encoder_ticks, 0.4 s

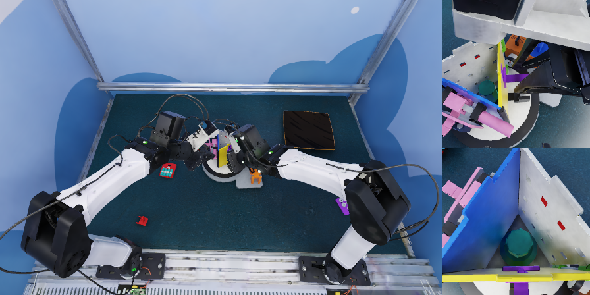R joints 46 98 64 -14 6 8, 342 -1 127, 55 39 -74, 55 -83 -3, 25. L joints -26 79 57 -24 25 24, 309 78 192, 38 -66 -65, -86 -50 0, 29. Camera -123 27 847, 57 2 -82, 2 -100 0
2567,3159,2773,1894,2113,2142,25,1755,2946,2695,1779,2334,2321,29

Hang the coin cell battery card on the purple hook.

2585,3020,2615,2002,2140,2144,25,1755,2946,2695,1779,2334,2321,30
